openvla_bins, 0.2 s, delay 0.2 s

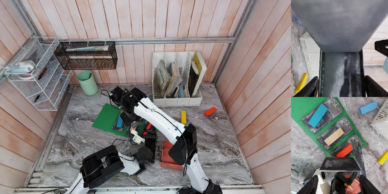R -52 104 789, 4 35 94, 81 -56 17, 65. L 33 145 828, 9 -86 50, -14 -51 -85, 75. Camera 889, -2 -63 -78

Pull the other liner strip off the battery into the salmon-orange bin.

128 128 128 127 128 129 189 128 128 128 128 128 128 165
